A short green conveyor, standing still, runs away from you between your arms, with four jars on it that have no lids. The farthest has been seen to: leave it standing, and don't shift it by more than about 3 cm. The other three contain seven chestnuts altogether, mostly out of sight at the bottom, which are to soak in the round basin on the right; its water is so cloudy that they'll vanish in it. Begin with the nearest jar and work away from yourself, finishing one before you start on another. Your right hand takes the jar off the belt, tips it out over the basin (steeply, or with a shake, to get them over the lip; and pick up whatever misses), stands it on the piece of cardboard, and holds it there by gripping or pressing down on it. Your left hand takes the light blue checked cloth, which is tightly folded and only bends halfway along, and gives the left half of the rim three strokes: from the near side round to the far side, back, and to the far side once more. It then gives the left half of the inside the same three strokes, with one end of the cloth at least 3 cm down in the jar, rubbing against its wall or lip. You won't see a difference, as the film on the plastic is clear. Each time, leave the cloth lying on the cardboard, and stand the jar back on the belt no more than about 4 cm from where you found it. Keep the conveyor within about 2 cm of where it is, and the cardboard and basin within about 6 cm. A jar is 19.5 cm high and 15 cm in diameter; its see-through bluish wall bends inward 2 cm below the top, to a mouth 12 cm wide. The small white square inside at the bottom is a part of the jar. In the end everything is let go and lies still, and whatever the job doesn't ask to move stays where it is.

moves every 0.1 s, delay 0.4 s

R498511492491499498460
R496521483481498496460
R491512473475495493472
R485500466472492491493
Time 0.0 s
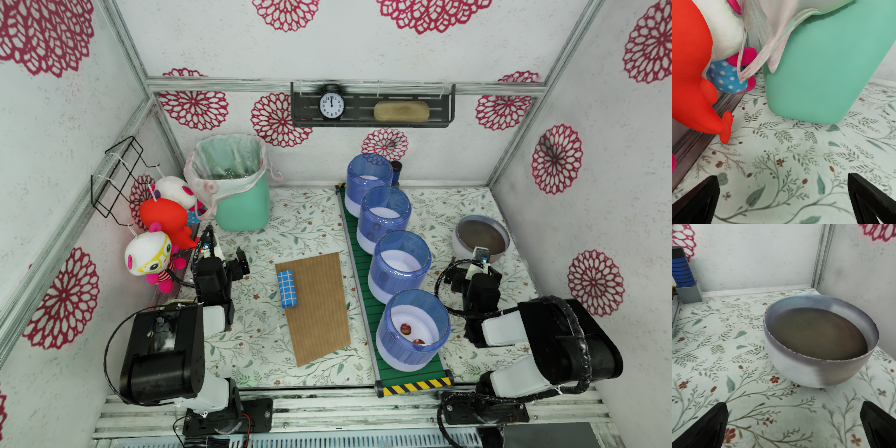C552 R605697374526528592596492475091 L422693376476535591596496527092

R480478464474490490500
R479468461473489489500
R480465457473489488500
R482464454474490487500
R483468450475492486500
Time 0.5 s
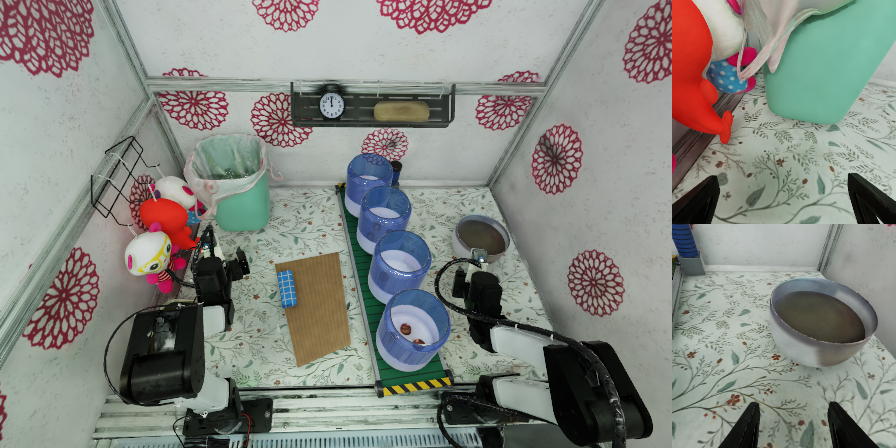C552 R600692367522542588597483484046 L422693376476535591596496527092

R484468448476493485500
R483471445479494485500
R484472444481495485500
R481481443484495485500
R479486445486494485500
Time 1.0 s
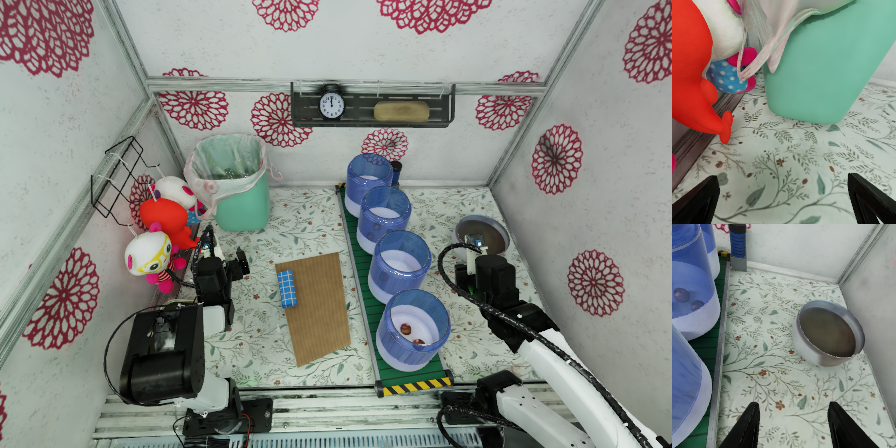C552 R586666353511556582595470508046 L422693376476535591596496527092

R477496451488494486500
R479498458491494488500
R485498471495496492500
R488496481498497495500
R498495492
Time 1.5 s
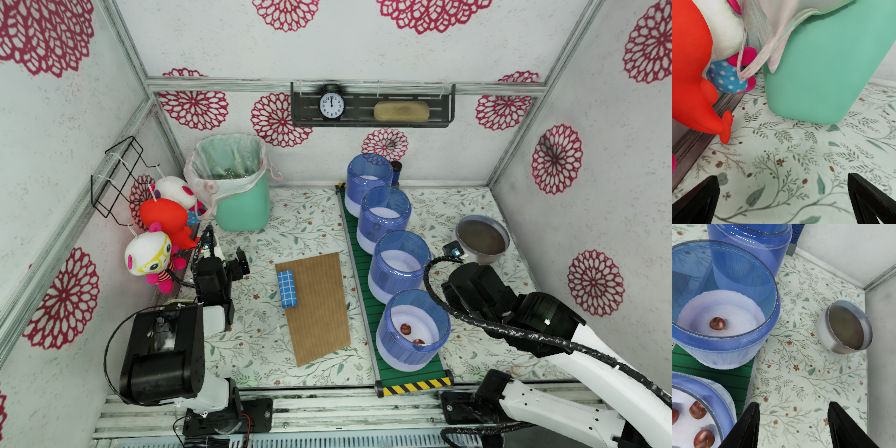C552 R567657333501569573585461536046 L422693376476535591596496527092

R503493497
R507493500503503499500
R506493501503502499500
R505493501503502499500
R505493501503502499500
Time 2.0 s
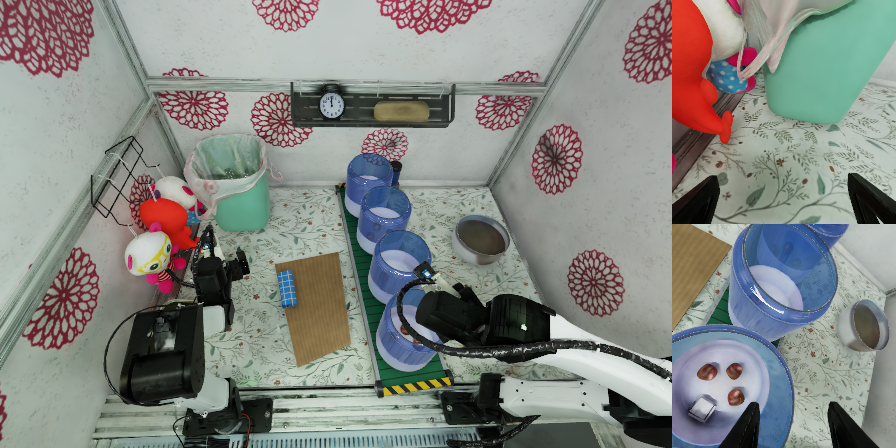C552 R561658327501573568579458544046 L422693376476535591596496527092

R504494501502502499500
R503497501
R502499500
hold
hold
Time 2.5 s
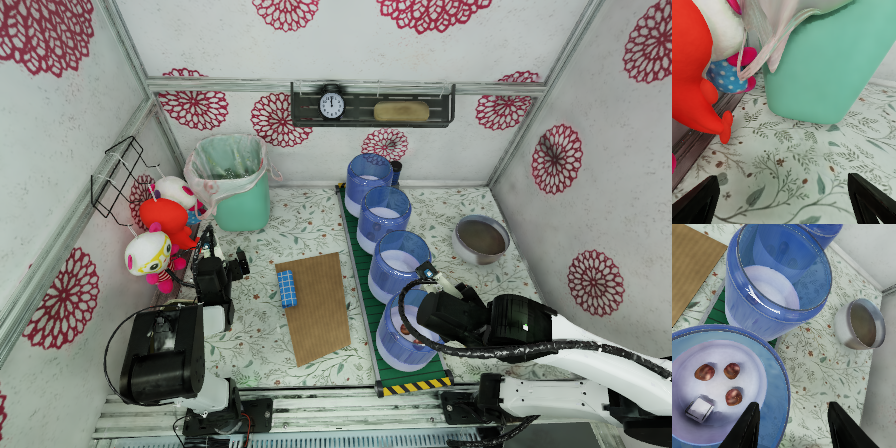C552 R562657327502572570580457542046 L422693376476535591596496527092

hold
hold
R497503502501499502500
R494505503501498503500
R493514506501498503500
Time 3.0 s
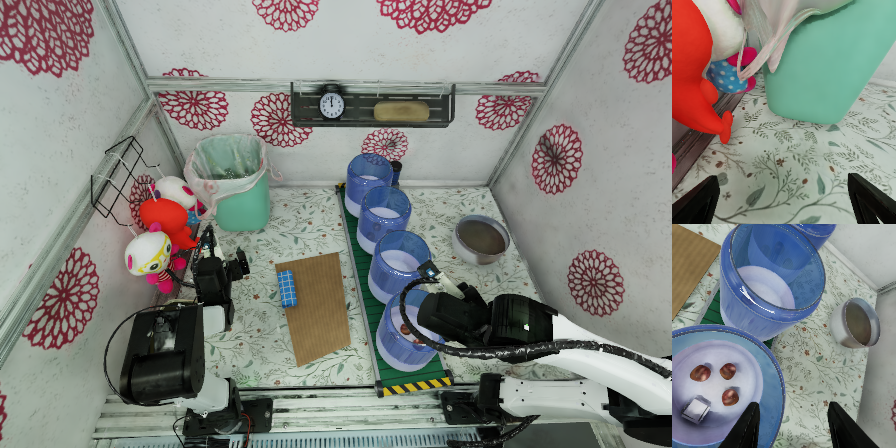C552 R562656327503571570580456541046 L422693376476535591596496527092

R494522507501497502500
R496527509501497501500
R497527511500497501500
R497523513500497502500
R497521514500497502500
R497519512499497502500
R498518511499498502500
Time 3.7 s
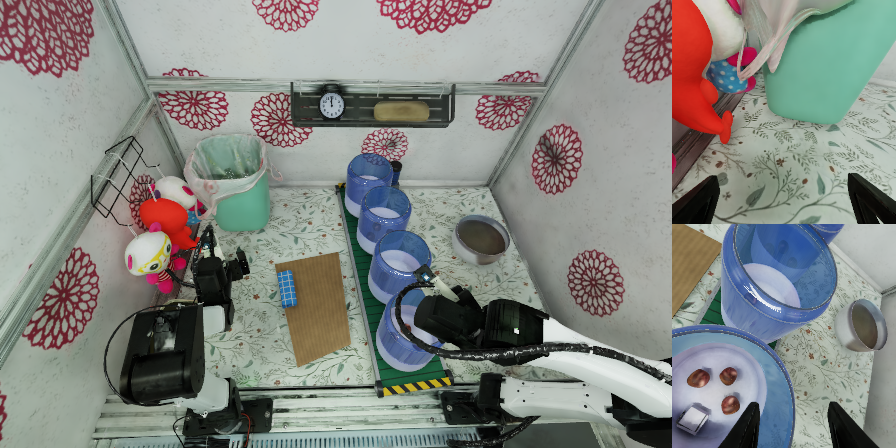C552 R563664330503570571580455541046 L422693376476535591596496527092

R499515508
R500513505498499501500
R499509502
R498507501498498501500
R498507500498498501500
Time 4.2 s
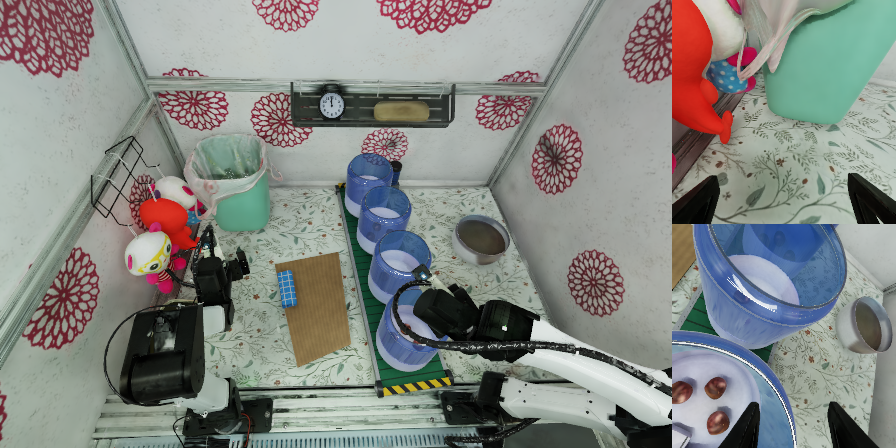C552 R564670334505570571580455540046 L422693376476535591596496527092

R498507500498498501500
R498507500498498501500
R498508500498498501500
R498506499
R498503499
